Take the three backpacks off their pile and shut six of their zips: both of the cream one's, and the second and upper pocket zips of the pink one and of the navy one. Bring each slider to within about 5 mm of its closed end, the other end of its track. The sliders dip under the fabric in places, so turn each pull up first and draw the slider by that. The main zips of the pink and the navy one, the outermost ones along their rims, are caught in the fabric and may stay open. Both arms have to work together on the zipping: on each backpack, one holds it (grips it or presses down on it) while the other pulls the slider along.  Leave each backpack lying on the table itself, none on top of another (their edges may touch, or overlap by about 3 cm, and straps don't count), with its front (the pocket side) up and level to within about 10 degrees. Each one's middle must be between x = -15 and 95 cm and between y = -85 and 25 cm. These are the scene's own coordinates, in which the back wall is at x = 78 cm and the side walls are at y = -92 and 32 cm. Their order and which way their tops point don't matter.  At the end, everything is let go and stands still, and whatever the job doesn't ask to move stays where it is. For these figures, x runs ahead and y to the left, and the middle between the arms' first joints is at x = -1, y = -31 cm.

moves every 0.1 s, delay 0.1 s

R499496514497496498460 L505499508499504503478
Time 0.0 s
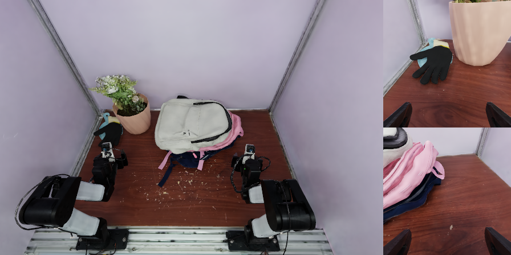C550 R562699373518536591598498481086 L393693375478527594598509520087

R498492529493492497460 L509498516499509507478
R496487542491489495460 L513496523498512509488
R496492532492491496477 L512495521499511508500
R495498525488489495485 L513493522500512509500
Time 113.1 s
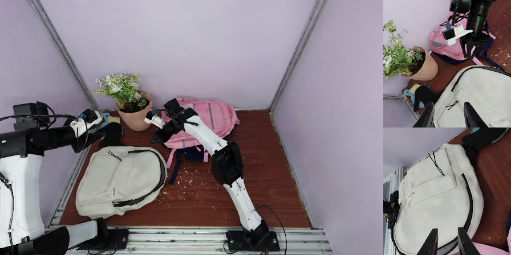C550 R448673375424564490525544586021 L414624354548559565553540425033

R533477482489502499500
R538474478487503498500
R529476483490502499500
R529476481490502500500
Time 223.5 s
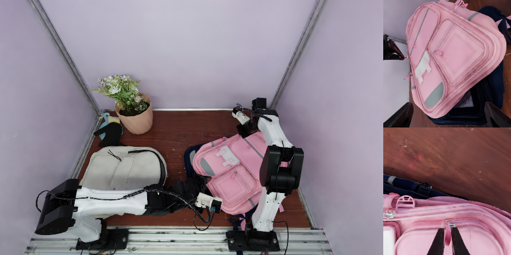C550 R556686397482590539588496548007 L513677322567558547481574436084

R502500500 L502507501521507500500
R502499500 L502510500518503496500
R502499500 L501509501518501492500
R502500501 L500503502515500491500
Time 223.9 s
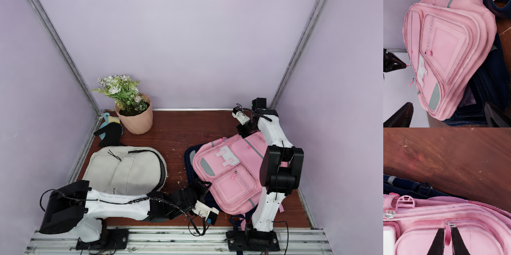C550 R556686396482590539588497548007 L511687321566554551468583455084

R502500501 L497503501514500492500
R503499501 L497495502514499490500
R502499501 L495495501514499489500
R502500501 L497492501510499491500
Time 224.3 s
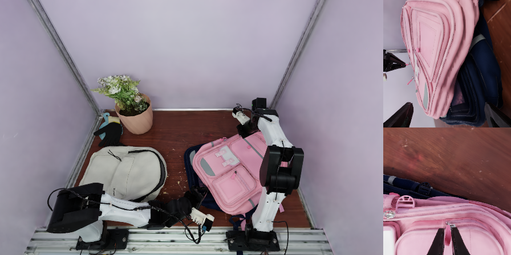C550 R556686396482591538588497548007 L508695320567548557467587465084

R502500501 L497488502509499490500
R503499501 L497483502508499490500
R503500501 L495487501508499491500
R502500501 L495490500507499493500
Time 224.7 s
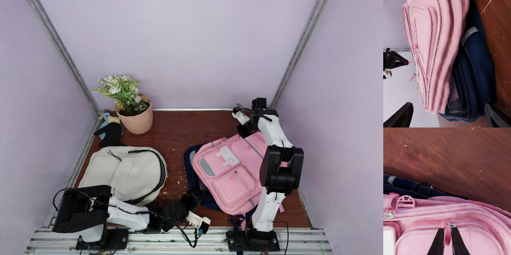C550 R556686396482591538588497548007 L505698319567543560468590471084

R502499501 L497489500506499493500
R502499501 L497488500505499493500
R502500501 L497488501505499493500
R502500501 L496490501505499493500
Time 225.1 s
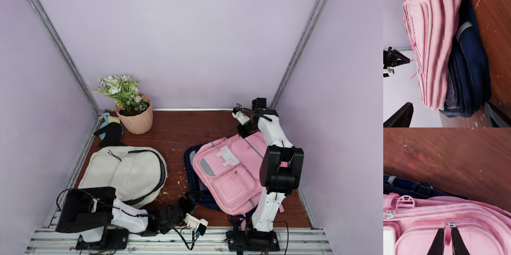C550 R556686396482591538588497548007 L503700319568540562469592475084

R502500501 L497489501504499494500
R503500502 L500487500503500494500
R503499502 L502484500503500494500
R502499502 L502485501502500494500
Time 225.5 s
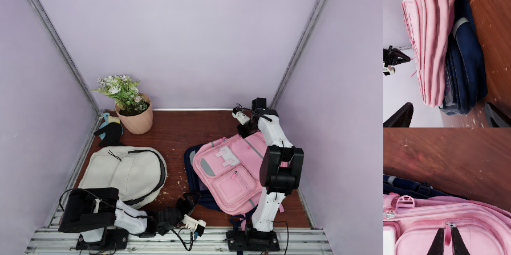C550 R556686396482591538588497548007 L501701319567538563470592477084

R502500502 L502486501502500494500
R502500502 L501487501502500495500
R502500502 L501488501502500495500
R502500502 L501488501501500495500
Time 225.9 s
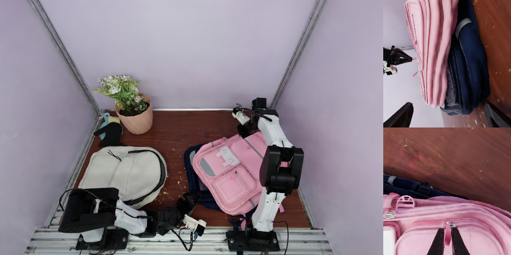C550 R556686396482591538588497548007 L502700319568537563471593478084

R502500502 L501488501501500495500
R502500502 L501489501501500495500
R502500502 L501489500501500495500
R502500502 L501489501501500495500
R502499502 L501489501501500496500
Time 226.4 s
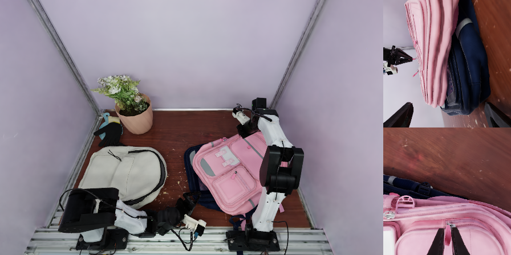C550 R556686396482591538588497548007 L501700319568536564471593478084

R502499502 L501489501501500496500
R502500502 L501489500501500496500
R502499502 L501489501501500496500
R502500502 L501489501501500496500
R502499502 L501489501501500496500
R502499502 L502489500501500496500
R502499502 L501489501501500496500
R502499502 L501489501501500496500
R502500502 L501489501501500496500
R501500502 L501489501501500496500
R501500501 L501489500501500496500
L501490501501500496500
L501490500501500496500
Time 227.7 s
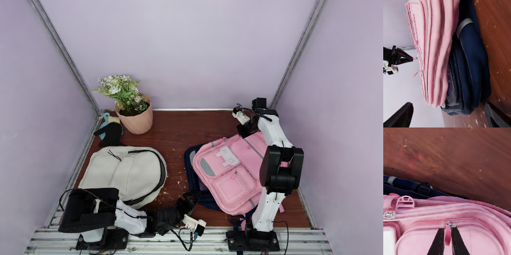C550 R556686396482591538588497547007 L501700319568536564471593478084

L501491500501499497500
L501491501500499497500
L501492500
R490498495 L502491500
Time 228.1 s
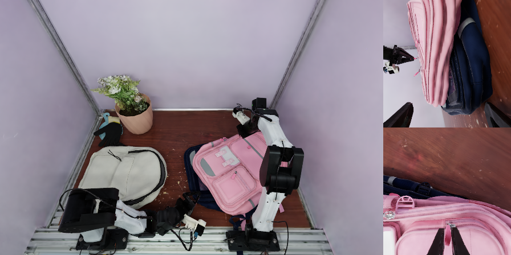C550 R556686396482591538588497547007 L501699319568535564472594479084

R479497489 L502489500
R470496482 L502488500
R461495477 L502487500
R456495474499499503495 L502488500
R457495474499500504495 L502490500
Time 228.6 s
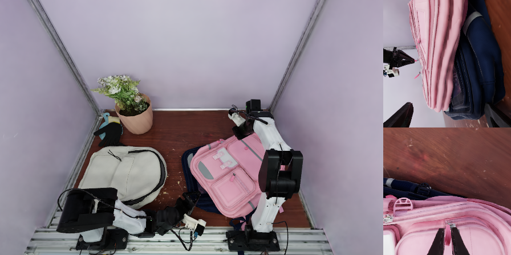C550 R550685393486590540588493547006 L501698319569535564472594479084

R457497472497500504495 L502490501
R457499471496501505495 L502490501
R456501469495500505495 L502490501500500497500
R457503467495500505496 L502491501500499497500
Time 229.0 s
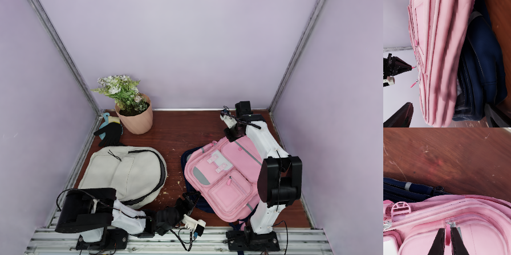C550 R540681389487589543588490547005 L501698319568536564471593479084

R458505467494501505496 L503491501500499497500
R462506468493501505496 L503492502500499496500
R467508470492501505496 L503492502500499496500
R477510474492501505496 L503492502500499496500
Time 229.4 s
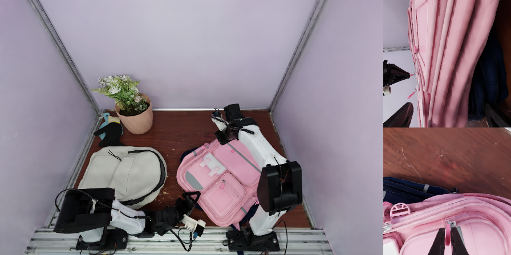C550 R529680384486589544587490548005 L501698318568536564471593479084

R484507479494502504496 L503492502500499496500
R484507479494502504496 L504491502500499496500
R481506479494501504496 L504491502500499496500
R480506478494500505496 L504490502500499496500
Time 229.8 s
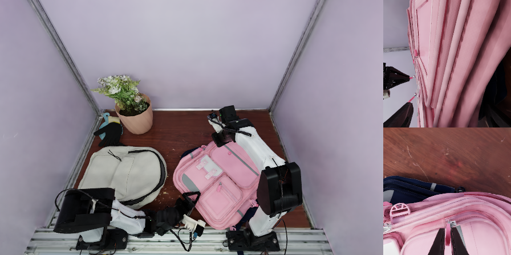C550 R526680382487589544588490547005 L501698318568537563470593479084

R479507478494500505496 L504489502501499495500
R478507478493500505496 L505489502501499495500
R478507478493499506496 L505488502501499494500
R480507479493499506496 L505488502501499494500
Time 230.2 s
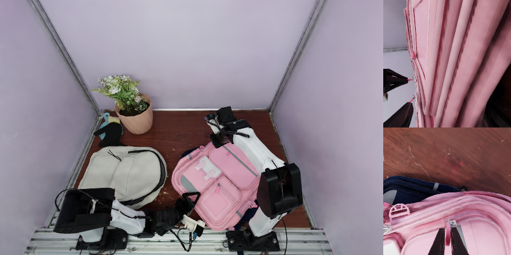C550 R524680380488589544588488546005 L501699318568537563469593478084

R481507480493499507496 L505487503501499494500
R482507480493499507496 L505487503501499494500
R483507481493499507496 L505487503501499494500
R484507481493499506496 L505487502501499494500
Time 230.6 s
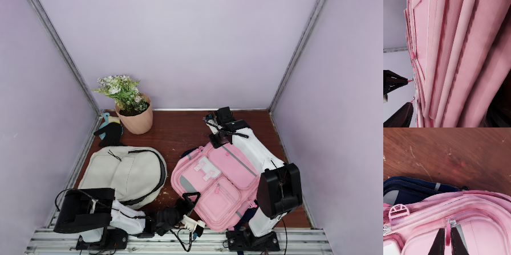C550 R524680380489589544588488546005 L501699318568537563469593478084

R484507481493499506496 L505487502501499494500
R484507481493499506496 L505488502501499494500
R485507482493499506496 L505488503501499494500
R485507482493499506496 L505487503501499494500
R485507482493499506496 L505487503501499494500
R485507482493499506496 L505488502501499494500
R485507482493499506496 L505487502501500494500
R485507482493498506496 L505488502501499494500
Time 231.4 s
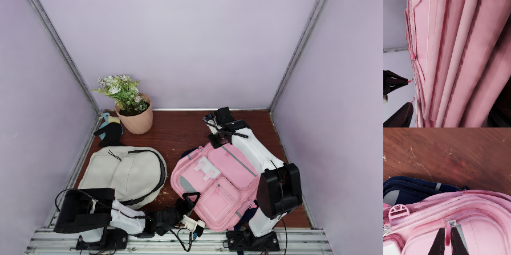C550 R523680380489589544588489545005 L501699318568537563469593478084

R486507483494498506496 L505487502501499494500
R488507484494498506496 L505488502501499494500
R490508486494498505496 L505487503501499494500
R490508487493498505496 L505487504501499494500
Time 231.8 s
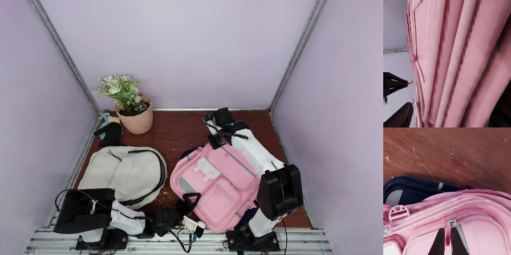C550 R522679379488589544589489545005 L501699317568537563469593479084

R490508487493498505496 L505487504501499494500
R490507487494498505496 L505487504501499494500
R490507487494498505496 L504488504501499494500
R490507487494498505496 L504488504501499494500
R490507487494498505496 L504488504501499494500
R490507488494498505496 L504488504501499494500
R490507488494498505496 L504488503501499494500
R490507488494498505496 L504488503501499494500
R490507488494498505496 L504488504501499494500
R490507488494497504496 L504488504501499494460
R490507488494497504496 L504489504501499495460
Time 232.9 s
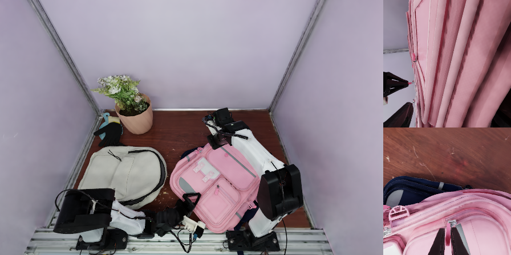C550 R522679378488589544589490545005 L501699317569538562469593479076

R490507487494497504496 L505485505501498493460
R490507487494497505496 L504487507500497494460
R489507487494497505496 L503489507500497494460
R489508487494497505496 L503489507499497494460
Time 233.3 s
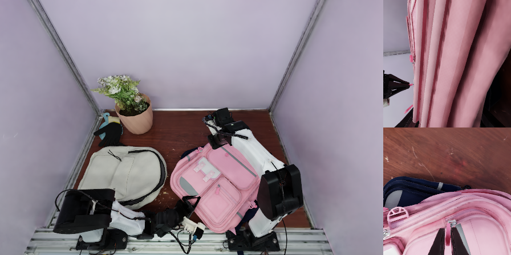C550 R522679379488589545589490544005 L501699316570537562469593480060

R489507487494497505496 L503489507499497494460
R489507487493497505496 L502490508499497494490
R489507487493497505496 L502490507499497494490
R487507485493497505496 L502490507499497495490
R484508483493497505496 L502490508499496495490
R483508482493497505496 L502490508499496495490
R482508481493497505496 L502491508499496495490
R480508480493496505496 L502491508499496495490
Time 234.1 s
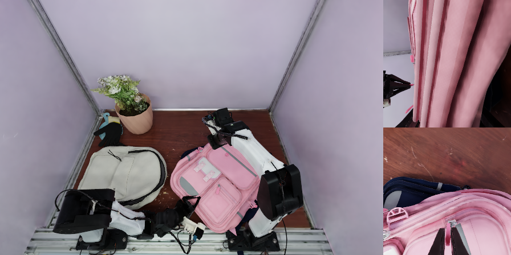C550 R522679379489589545589489544005 L502698316570536562469593481059

R480508480493496506496 L502491508499496495490
R481507480493496506496 L502491508499496495490
R481507480492496507496 L502491508499496495490
R481507480492495507496 L502491508499496495490
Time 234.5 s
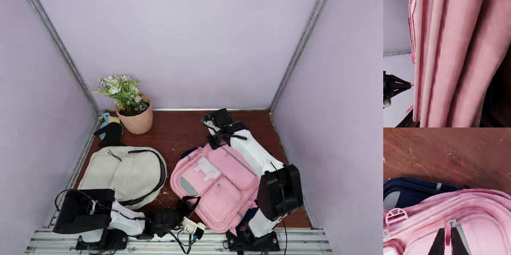C550 R522679379491588546589487543005 L502698316570536562469593481058

R481507480492495507496 L502492508499496495490
R481507479492495507496 L502492508499496495490
R481507480492495507496 L502492508499496495490
R481507480492495507496 L501492508499496495490
R488505487495497505517 L501492508499496495490
R494502494498498502517 L501492508499496495490
R497500497499499500513 L501492508499496495490
R508492513506502497500 L500497507498496497460
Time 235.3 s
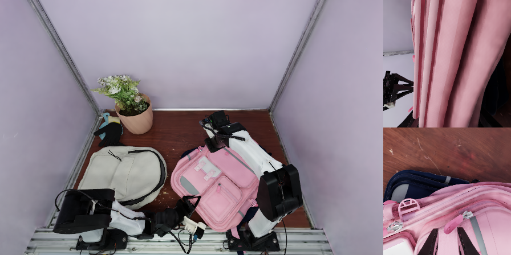C550 R519682374488591539589492545020 L502696317571533562472594482055

R513474519508504498500 L498501505498497499460
R515459520509505499500 L497503504498497500460
R515447520509506500500 L496504504497497501460
R527451516508513501500 L494495511500498496490
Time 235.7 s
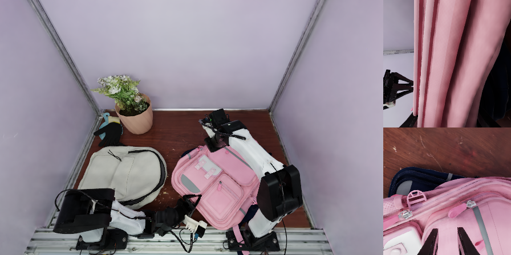C550 R519677373488592538589493545021 L503695317572531562474595482053

R540461509505520502500 L491485517503499491490
R549473503503525503500 L487476522507500488490
R550473502505526504500 L485471521509501486460
R547473502507527505500 L488465521510501485460
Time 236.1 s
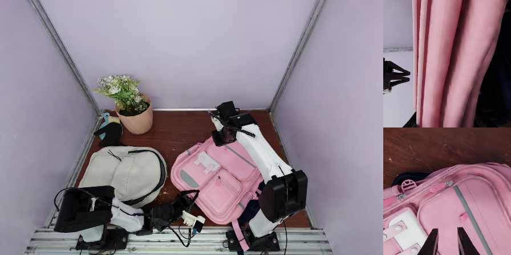C550 R528669372491592538596497529021 L501691322573525564480597485047

R546474502508527505500 L491460521511502483460
R543479501507526504500 L498459527511503484460
R541484500506524503500 L504459531511505485460
R535488501505520502500 L509461527511506486461
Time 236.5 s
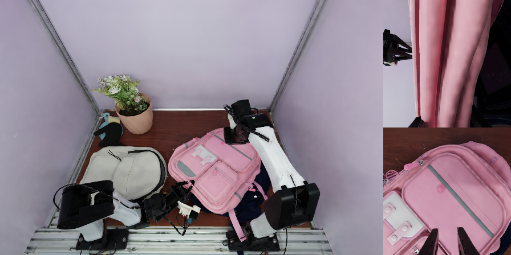C550 R539664369495591540600504504021 L497686331574515565489599490039

R533489500505519502500 L518458527510508484462
R533488500506519501500 L525453527511510483463
R533488500506518501500 L527450527511512482490
R533487499507519501500 L525448529511513482490
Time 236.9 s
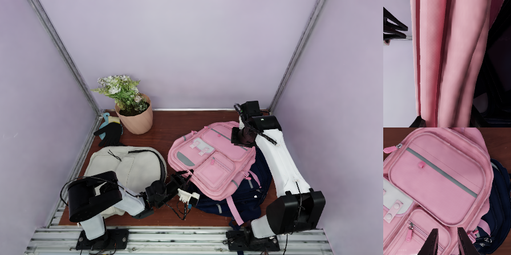C550 R546663366498592539599508485021 L497687344574514566490599489038

R534487498507520501500 L521446533512512481490
R532488498506519501500 L519444532512511481490
R532488497506519501500 L516443533513512481490
R532489497506519501500 L513442533514512481490
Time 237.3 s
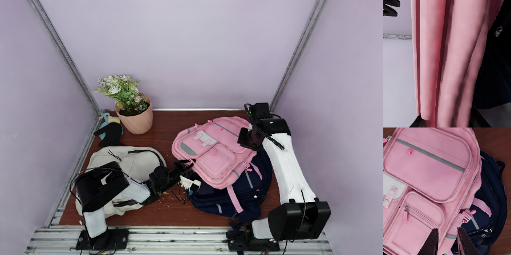C550 R552661362501592539594513468021 L499686357576514563493599487038

R531489496506519500500 L512442530515513481490
R530489495507519500500 L508443531516512482490
R530489494507519500500 L505443530516513483490
R530490495506519500500 L504443528517513484490
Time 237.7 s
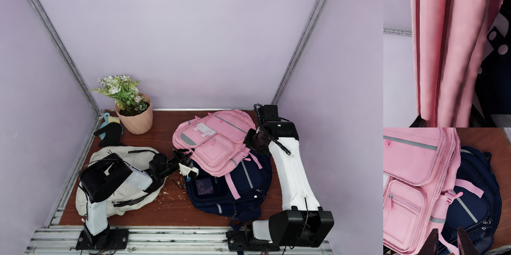C550 R558660358503592539586517452021 L498685371579511560497599486038

R531489495506519500500 L500443528518513485490
R530490494506519500500 L497444528518513485490
R529490493506518500500 L496446525518513486490
R528490492507519500500 L492448525519513488490
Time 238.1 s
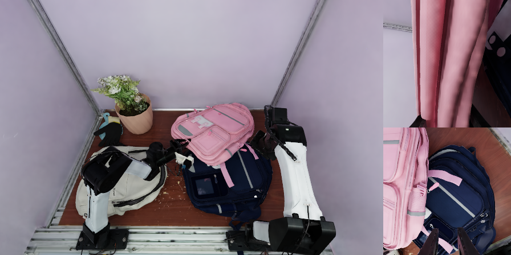C550 R564659353506592538575521438021 L493683384582507557502599485038

R527491491507519500500 L489450524519512489490
R526492492506518500500 L489452521519512490490
R526491491506519500500 L486454520519512491490
R526491491506519499500 L484456520519512492490
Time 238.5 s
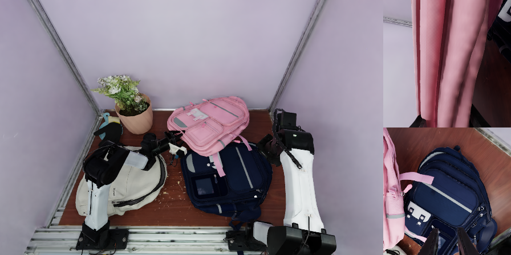C550 R568658348509592538562525426021 L486681395584503554505599486038

R525492491506518499500 L484458517519513493490
R524492490506519499500 L480460517520512494490
R525493490506519499500 L477460518520510495490
R524493491505518499500 L476461517520508496490
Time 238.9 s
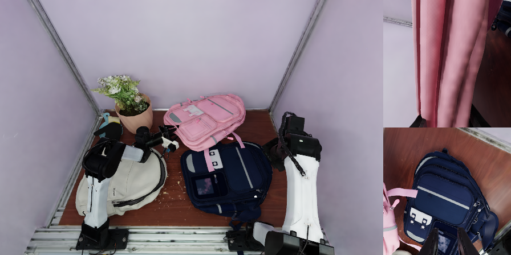C550 R572657343511592538547529416021 L478681402588501547507599485038

R521493495505513497500 L484461512520506496490
R517494500504508496500 L485463511519504496490
R515494504504505495500 L487465511519503497490
R515494506504503494500 L486466511519502497490
